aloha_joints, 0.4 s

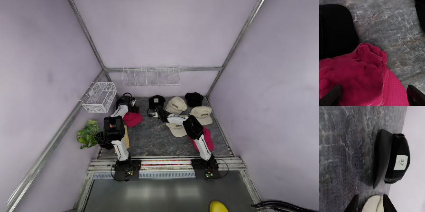R joints 43 131 94 -3 21 -71, 482 59 60, 76 22 -61, 60 12 79, 36. L joints 3 112 84 -31 6 11, 486 317 89, 51 -8 -86, -16 -99 -1, 87. Camera -104 60 872, 63 -1 -77, -2 -100 0
[0.060, 1.952, 1.471, -0.550, 0.109, 0.194, 0.95, 0.744, 2.285, 1.632, -0.046, 0.361, -1.233, 0.39]

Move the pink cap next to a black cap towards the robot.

[0.066, 1.979, 1.359, -0.409, 0.124, 0.210, 0.96, 0.744, 2.285, 1.632, -0.046, 0.361, -1.233, 0.39]
